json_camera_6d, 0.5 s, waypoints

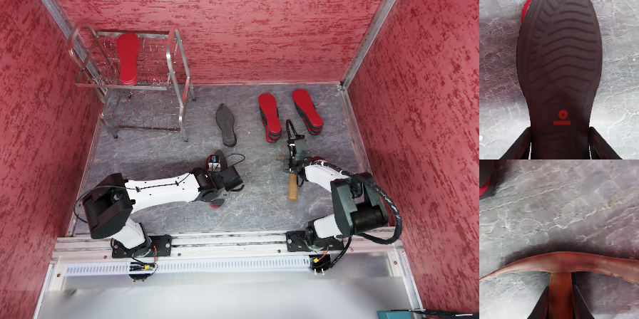R 223 20 1042, 6 -3 100, 99 11 -5, 22. L -85 106 946, 1 6 100, 100 0 -1, 55. Camera 955, 1 -46 -89
{"right": {"position": [0.223, 0.020, 1.042], "rotation": [0.112, -0.993, -0.036, 0.992, 0.114, -0.052], "gripper": 0.022}, "left": {"position": [-0.085, 0.106, 0.946], "rotation": [-0.003, -0.998, 0.061, 1.000, -0.004, -0.013], "gripper": 0.055}}

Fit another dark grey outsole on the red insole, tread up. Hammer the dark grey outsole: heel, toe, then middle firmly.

{"right": {"position": [0.223, 0.020, 1.042], "rotation": [0.112, -0.993, -0.036, 0.992, 0.114, -0.052], "gripper": 0.003}, "left": {"position": [-0.093, 0.108, 0.954], "rotation": [-0.012, -0.999, 0.030, 0.999, -0.011, 0.033], "gripper": 0.030}}
